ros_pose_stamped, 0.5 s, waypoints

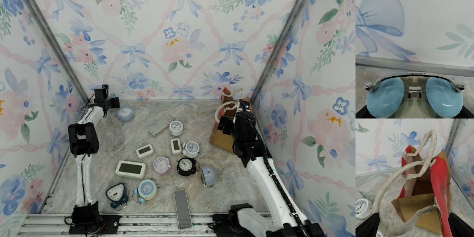R 360 -300 279, 88 -12 -45, -18 -98 -8, 92. L 691 383 58, 80 9 -60, 11 -99 0, 83. Camera -115 -43 877, 63 -1 -78, -1 -100 1
right_pose: {position: {x: 0.3597, y: -0.2999, z: 0.2786}, orientation: {x: 0.847, y: -0.097, z: 0.523, w: 0.013}}
right_gripper: {position: 0.0918}
left_pose: {position: {x: 0.6908, y: 0.3825, z: 0.0582}, orientation: {x: -0.893, y: -0.048, z: -0.447, w: 0.024}}
left_gripper: {position: 0.0826}

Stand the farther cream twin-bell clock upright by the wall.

right_pose: {position: {x: 0.3597, y: -0.2999, z: 0.2787}, orientation: {x: 0.847, y: -0.097, z: 0.523, w: 0.013}}
left_pose: {position: {x: 0.6936, y: 0.3866, z: 0.0548}, orientation: {x: -0.889, y: -0.048, z: -0.455, w: 0.023}}
left_gripper: {position: 0.0683}
